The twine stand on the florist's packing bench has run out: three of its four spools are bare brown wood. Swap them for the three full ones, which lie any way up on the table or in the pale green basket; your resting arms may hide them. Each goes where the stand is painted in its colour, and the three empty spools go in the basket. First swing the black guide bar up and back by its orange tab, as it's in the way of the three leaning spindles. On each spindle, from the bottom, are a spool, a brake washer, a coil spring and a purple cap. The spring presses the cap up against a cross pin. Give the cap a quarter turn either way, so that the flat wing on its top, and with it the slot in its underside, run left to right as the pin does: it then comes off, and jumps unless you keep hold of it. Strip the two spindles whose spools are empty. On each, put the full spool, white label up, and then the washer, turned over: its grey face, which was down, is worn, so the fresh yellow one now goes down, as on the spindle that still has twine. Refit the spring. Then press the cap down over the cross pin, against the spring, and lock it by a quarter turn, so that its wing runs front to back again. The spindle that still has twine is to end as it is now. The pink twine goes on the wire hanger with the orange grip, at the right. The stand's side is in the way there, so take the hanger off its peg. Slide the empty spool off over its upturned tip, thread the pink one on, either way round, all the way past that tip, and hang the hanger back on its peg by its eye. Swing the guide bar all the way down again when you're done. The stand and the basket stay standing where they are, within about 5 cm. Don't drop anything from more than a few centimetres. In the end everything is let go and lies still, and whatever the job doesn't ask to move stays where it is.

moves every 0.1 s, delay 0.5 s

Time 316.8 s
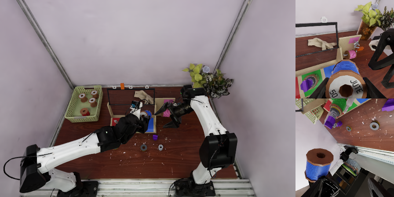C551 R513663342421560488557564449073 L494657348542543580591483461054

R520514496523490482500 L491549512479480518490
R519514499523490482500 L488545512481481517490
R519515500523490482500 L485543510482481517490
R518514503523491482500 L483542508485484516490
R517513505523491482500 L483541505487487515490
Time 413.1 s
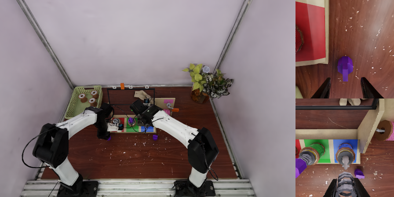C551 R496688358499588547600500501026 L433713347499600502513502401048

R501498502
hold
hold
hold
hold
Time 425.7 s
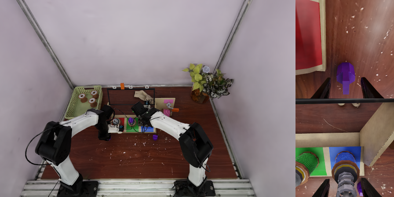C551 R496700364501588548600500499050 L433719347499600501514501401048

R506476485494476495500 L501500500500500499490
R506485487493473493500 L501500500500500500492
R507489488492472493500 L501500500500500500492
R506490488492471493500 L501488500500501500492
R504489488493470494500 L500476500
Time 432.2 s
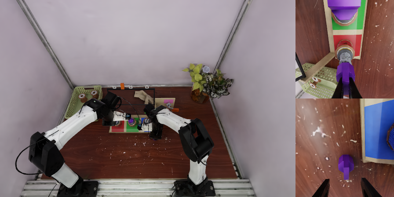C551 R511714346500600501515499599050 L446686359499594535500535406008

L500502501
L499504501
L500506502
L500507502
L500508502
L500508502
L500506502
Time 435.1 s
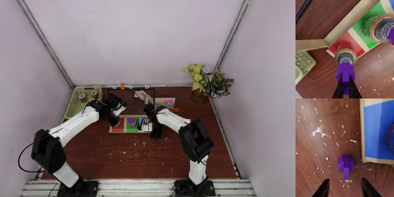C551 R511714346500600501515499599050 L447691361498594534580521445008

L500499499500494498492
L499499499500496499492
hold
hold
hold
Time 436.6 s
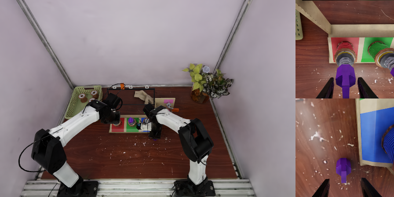C551 R509715347498600504515497599050 L447691361499594533600501501039

R503511494497500497500 L466475475510511498500
R503509494497500498500 L465489476509512499500
R503506495498501498460 L468493481510515498500
R502503497499501499460 L473493485512517497500
R501501499500500500469 L478493488512516497500
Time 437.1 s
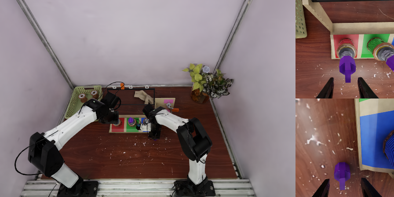C551 R509717348498600504515497599050 L445685358500594534600501499039

R501500499500500500489 L484490492512515497500
R501500499500500500493 L489490495511515497500
R501500499500500500493 L495493499509512497500
R501500499500500500493 L501493501507509497500
R501488499 L507493504505507497500
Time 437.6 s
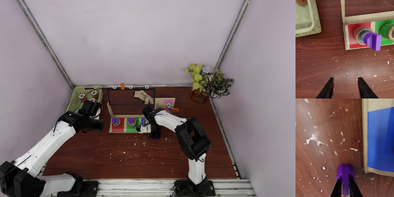C551 R510719346500600501515499599009 L429682346504591541599501488039

R501476499 L507493505505505497500
R499462500501499500493 L505493504504503498500
R496448504504499501493 L504493504504502498500
R495451506505499502493 L503494503504501498500
R495451505507498501493 L502495503503501498500
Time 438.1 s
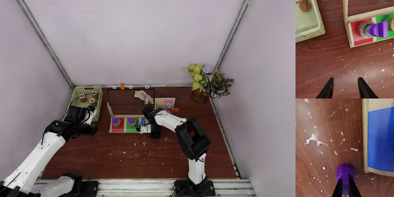C551 R510719346500600501515499599008 L423682343509588546597501478039

R495453503506497500493 L501497501
R491448506509496500493
R488442509512496500493
R490445509512496500493
R491447509513496500493
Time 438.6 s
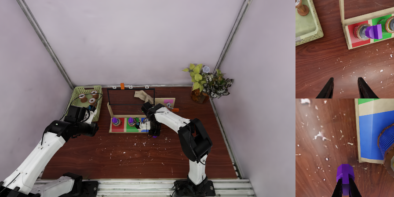C551 R509710347500600503514497599008 L424680343512587548597500475039

R492450510513496500493
R489452512515495500493
R488454513516495500493
R489461512514495500493
R493476511512496500493
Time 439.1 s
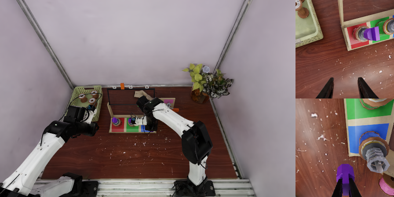C551 R504695350501599512509488599008 L424680344513586549597500474039

R495488512510497500493
R495495512509497500493
R496495510508497501493
R496495510506498501493
R497495510505499502493
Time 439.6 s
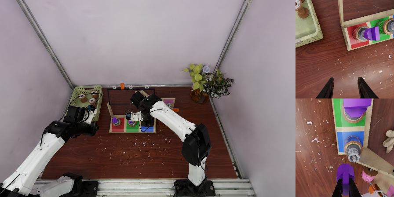C551 R498684354500596526504474596008 L424680344513586549597500474039

R498496510505499502493
R499499510504499502493
R500500509504499501493
R499496509504499502493
R499494508504499502493
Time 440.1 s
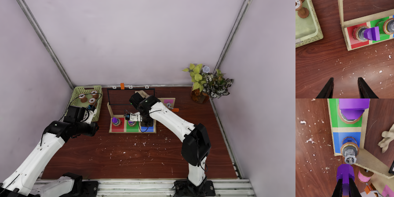C551 R498685356502595531502469595008 L424680344513586549597500474039

R499493508504499502493
R500492507504499501493
R500492507503500501493
R500492507503500501493
R500492507503500502493
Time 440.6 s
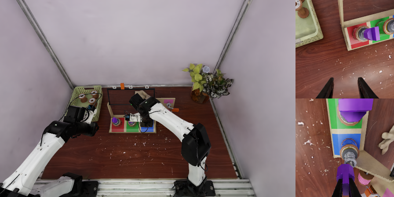C551 R497688356501595531501468595008 L424680344513586549597500474039

R500492506503500502493
R500492506503500502493
R499493505503500502493
R499494503
R499495501
R499495499
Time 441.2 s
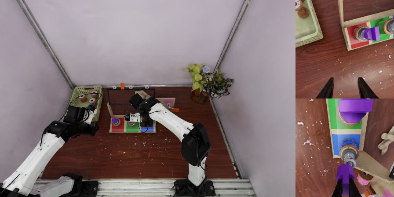C551 R497688357501595532500468595008 L424680344513586549597500474039

R499496497
R499497497
R499499498
R499500498
R500501497
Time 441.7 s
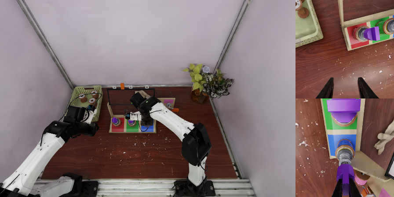C551 R497687359500594534501466594008 L424680344513586549597500474039

R500501497
R500501498
R501501498
hold
hold
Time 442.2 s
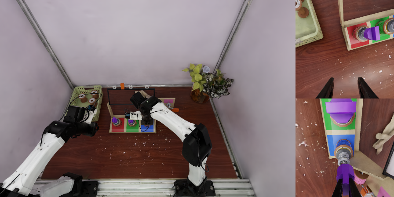C551 R497685359499594535501465594008 L424680344513586549597500474039

hold
R498502500
R498504500
R498506501
R498508502
R498509503
R499511503
R499511502
R499512501
R499511500
R500511500
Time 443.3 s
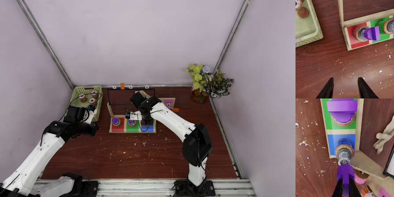C551 R497685359499594535501465594008 L424680344513586549597500474039

R500511500
R500511500
R500510500
R500508500
R500507501
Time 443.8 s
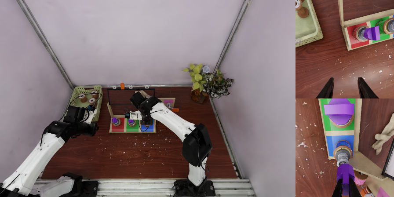C551 R497685359499593536501464593008 L424680344513586549597500474039

R500505501
R500504500
R500503500
hold
hold
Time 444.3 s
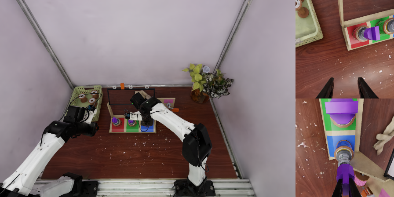C551 R497687359499593536501464593008 L424680344513586549597500474039

hold
hold
hold
R501502500
R502504501
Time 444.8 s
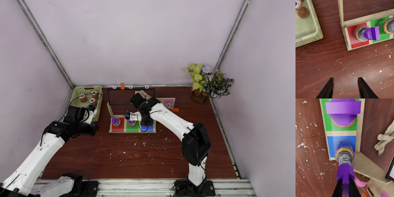C551 R497688359499594535501465594008 L424680344513586549597500474039

R502506501
R502506502
R502506502
R502506503
R502506503
R502505502
R502504502
R502504502
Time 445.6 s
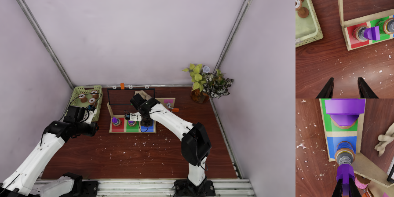C551 R497690360499594535501465594008 L424680344513586549597500474039

R502504502
R502504502
R502504502
R502503502
R501502501
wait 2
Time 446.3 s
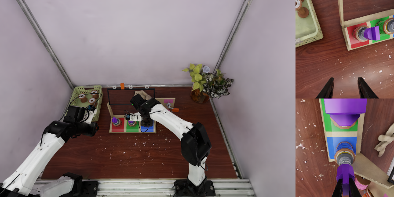C551 R497690360499594535500465594008 L424680344513586549597500474039

hold
R501501500499522508493
R501501500499543516493
R501500499499560523493
R501501499499570526493
R501500499498574528493
R501500498498577529493
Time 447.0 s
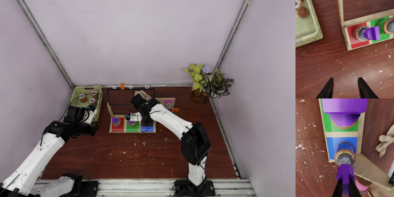C551 R497691360499594535502465594008 L424680344513586549597500474039

R500500498498578529493
R500500498498578529493
R500500497499557521493
R500500497499536513493
R500500497499519507493
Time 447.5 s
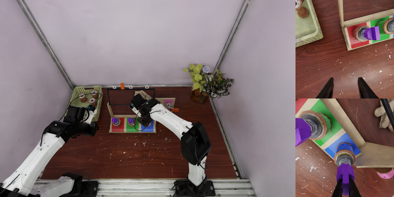C551 R496691361499594535569475568008 L424680344513586549597500474039

R500500497499510504493
R500500497499506502493
R500500497499504501493
R500500497
R500500497
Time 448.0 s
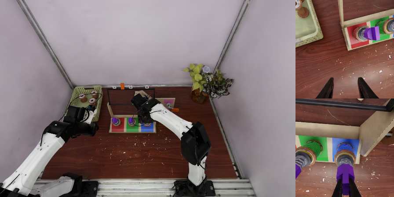C551 R496691361499594535600498506008 L424680344513586549597500474039

R500500497
R500500497
R500500498
hold
R500500499500499500533 L508494509503499500500
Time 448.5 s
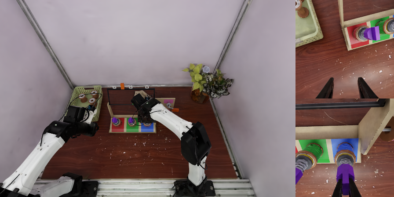C551 R496691361499594535600501498008 L424680344513586549597500474039

R500500499500499500533 L515488517506498500500
R500499500500499500524 L522481528509496499500
R499498502 L526473537513494498500
R498496503 L523470540515492497500
R497489500 L523469540516491497500
R497483497 L523469541516491497500
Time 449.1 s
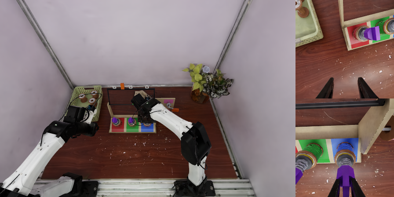C551 R496691361500594534600501498027 L425680344513586549597500475039

R497477495 L524468541516491497500
R499470493503498502500 L524467542517491496500
R503466490504498502500 L524466541517491496500
R507465488505498502500 L524467540517491496500
R517466486507496503500 L525466541517491496500
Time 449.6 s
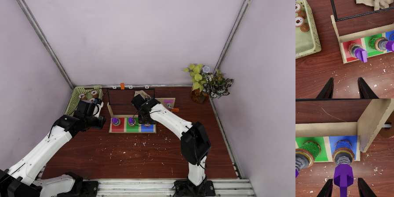C551 R497692360501595532600500498040 L433675353512581557597502477039

R526472485509493503500 L525466541517491496500
R533480485510492502500 L524466540516491497500
R534485488511491503500 L525466540516491497500
R532487491512490503500 L525466540516491496500
R529488492512489504500 L524468538516492496500
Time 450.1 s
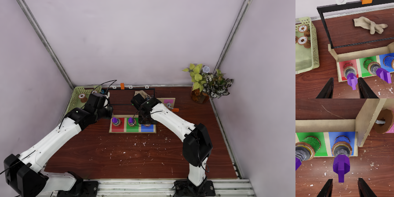C551 R498687356501595532600499500040 L444666367508570571599503486039

R529487491513488504500 L519475539515492497500
R528487492513488504500 L514481539513493497500
R522488494512489504500 L510485534510494497500
R514488498510490504500 L507491531508496497500
R507489501509492503500 L505493527507497498500
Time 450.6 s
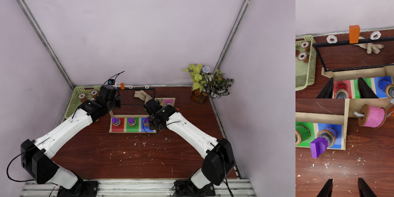C551 R512684347497593538600499509040 L454658381504559581600503493039

R505490501507493503500 L502495526506497498500
R504491501507495503500 L502496524505498498500
R502490502506496503500 L503494518505499499500
R499490503506497503500 L503494515505499499500
R498490504505498503500 L504494514504500499500
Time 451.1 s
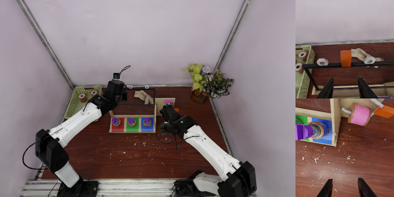C551 R524683342491589545598500519040 L459656392501551586600502498039

R498491504505499503500 L504495516504500499500
R498491504505499503500 L503496516504500499500
R498491504505499503500 L504497516504500499500
R499492504505500502500 L505496514503501499500
R499495503503500501500 L505495512503501499500
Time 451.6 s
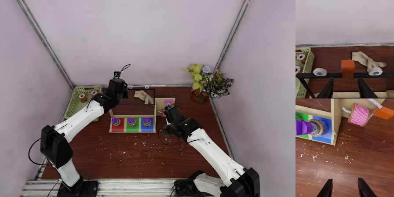C551 R526683342489588546597500524040 L459658398499550587600501501039

R499498502 L505493510503501499500
L505493508503501499500
L505493507503501499500
L505495507503501499500
L505495507503501499500
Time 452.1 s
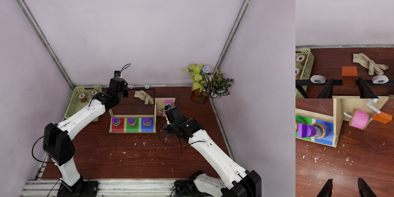C551 R526681342486586549597501525040 L458659401498550587600501502039

L504496506
L503496504
L502497502
L501498501
hold
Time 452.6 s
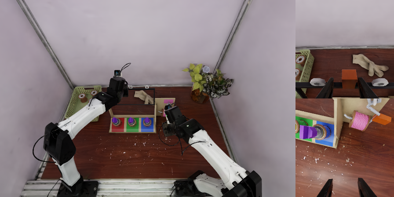C551 R525681343486585550597502525040 L458658402498549587600501502039

hold
hold
hold
hold
hold
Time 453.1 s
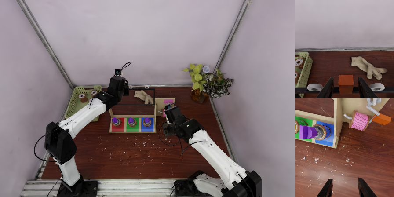C551 R525681343486585550597501525040 L459657403499547588600500501039

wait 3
L500503503
L500505506
L500505509
L500502510
L500497507
L501494504
L501493502
L501493502
L501494502501500499495
L501494502501500499495
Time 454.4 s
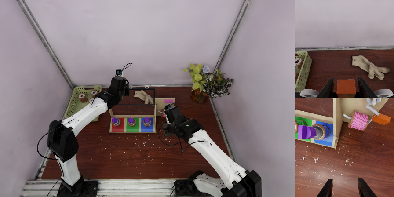C551 R526681343487586550597501524040 L459660405499549587600501501039

L500496501500500499495
L499499500500500500495
L499501499499500500495
L499502499499500500495
L500502499499500500495
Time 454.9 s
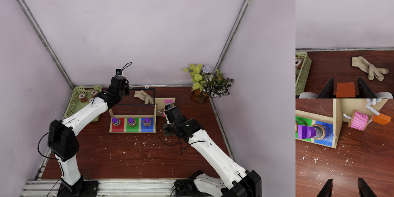C551 R526681343487586550597501524040 L460659406499548588600501501036

L499502499499500500495
L499502499499500500495
L499501499499500500495
L500501499500500500495
L500501499500500500495
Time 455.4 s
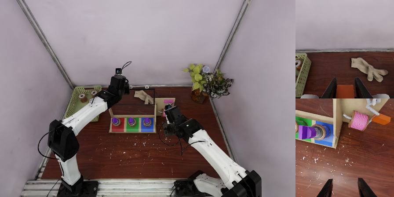C551 R526681343487586550597501524040 L460658406500547588600500501028

L500500499500500500495
L501500499500500500495
L500500499500500500495
L502497490501500500508
L503495481502501500500
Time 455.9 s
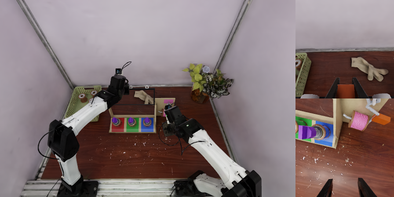C551 R526681343487586550597501524040 L460659406500548588600500501020

L502493472504500500500
L500492464504500500500
L499494461503499501500
L500496461503499500500
L500500463503499500500
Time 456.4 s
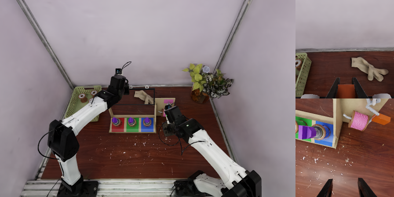C551 R526681343487586550597501524040 L459659406500547588600500500020

L500502463503499500500
L500505463503499500500
L500507464503499500500
L500510465503500500500
L500511466503500500500
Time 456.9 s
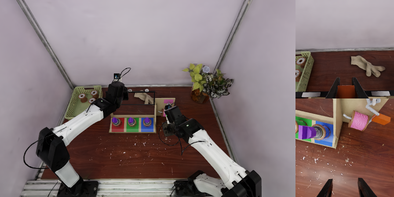C551 R526681343487586550597501524040 L459656395500541591600500500020

L500514466503500500500
L500515467504500500500
L500517469504500500500
L500518471504500499500
L500519473504499499500
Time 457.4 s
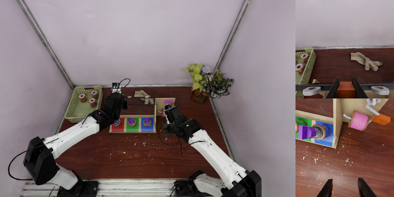C551 R526681343487586550597501524040 L459658382499536593600501500020

L500520474505499499500
L500521476505500499500
L500522477505500499500
L500522480505500499500
L501521483505500499500
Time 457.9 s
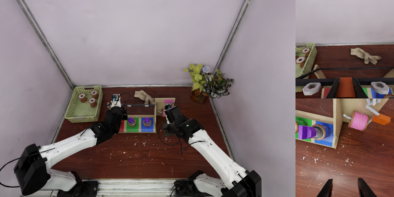C551 R526681343487586550597501524040 L459665370499532595600501500020

L501513487505500499500
L501512490505499500500
L501512491504499500500
L501511491
L501512492
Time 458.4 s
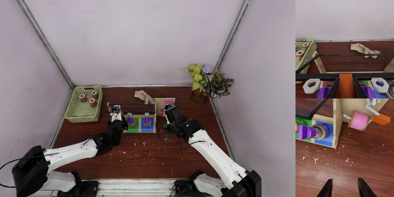C551 R526681343487586550597501524040 L459675362500528596600500500020

L501512492
L501514492501500500500
L501514492
L501515492
L501515492500501502500
